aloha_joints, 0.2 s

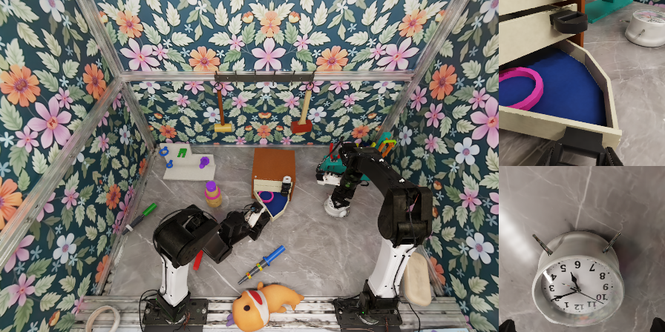R joints 3 114 95 -69 0 -57, 383 -292 88, 0 0 -100, 87 -50 0, 92. L joints -38 110 27 65 10 2, 313 15 50, 61 -72 -33, -76 -65 1, 35. Camera -119 66 889, 64 1 -77, 0 -100 -1
[-0.670, 1.923, 0.469, 1.136, 0.177, 0.041, 0.38, 0.046, 1.993, 1.650, -1.208, 0.001, -0.999, 0.99]

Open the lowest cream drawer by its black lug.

[-0.475, 1.883, 0.465, 1.029, 0.571, 0.223, 0.33, 0.046, 1.993, 1.650, -1.208, 0.001, -0.999, 1.00]
